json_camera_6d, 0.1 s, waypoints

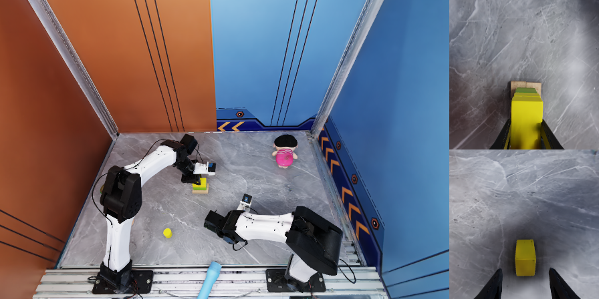R 74 282 860, 26 4 96, 92 29 -26, 53. L -118 140 956, 35 60 72, -3 77 -63, 29. Camera 899, -1 -65 -76
{"right": {"position": [0.074, 0.282, 0.860], "rotation": [0.291, -0.956, -0.035, 0.920, 0.290, -0.263], "gripper": 0.053}, "left": {"position": [-0.118, 0.140, 0.956], "rotation": [0.935, -0.203, -0.289, -0.028, 0.773, -0.634], "gripper": 0.029}}

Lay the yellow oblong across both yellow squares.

{"right": {"position": [0.074, 0.282, 0.859], "rotation": [0.291, -0.956, -0.027, 0.920, 0.287, -0.266], "gripper": 0.054}, "left": {"position": [-0.118, 0.140, 0.955], "rotation": [0.935, -0.203, -0.290, -0.029, 0.773, -0.633], "gripper": 0.055}}
